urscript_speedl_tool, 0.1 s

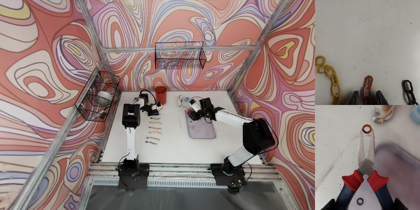R 251 784 534, -34 79 51, 81 -2 58, 66. L -34 866 607, 70 71 5, 9 -1 -100, 21. Camera 880, -3 78 63, 100 4 0

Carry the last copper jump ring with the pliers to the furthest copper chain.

speedl(in_tool([0.093, -0.054, 0.066, 0.33, -0.03, -0.41]), a=5) # right
rq_move(90) # right
speedl(in_tool([0.000, 0.000, 0.000, 0.00, 0.00, 0.00]), a=5) # left
rq_move(216) # left
